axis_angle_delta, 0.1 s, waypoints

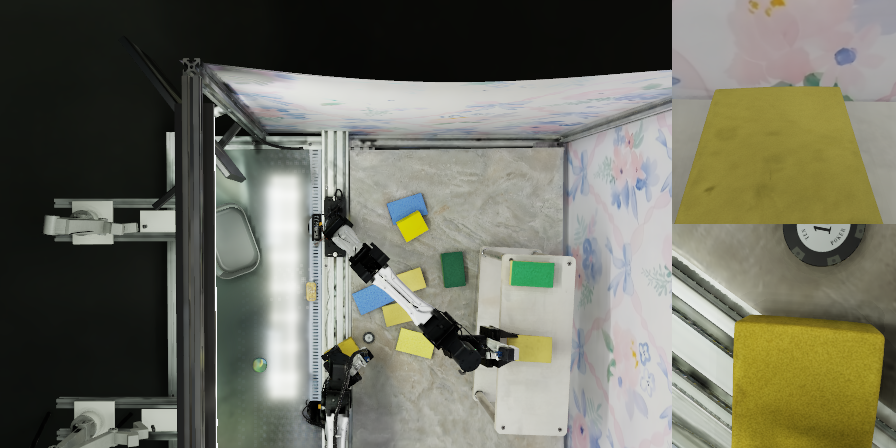R 27 -117 72, 12 27 -95, 59 -80 -16, 88. L 482 -8 391, 98 -7 -20, -6 -100 4, 55. Camera 5 357 2005, 0 -2 -100, 100 0 0

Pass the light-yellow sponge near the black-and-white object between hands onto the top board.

right position: 1.9 2.0 -1.0; rotation: -0.98 0.13 -0.13 8.8; gripper: 8.7
left position: -0.2 0.0 -2.0; rotation: 0.66 0.75 0.00 3.0; gripper: 1.4
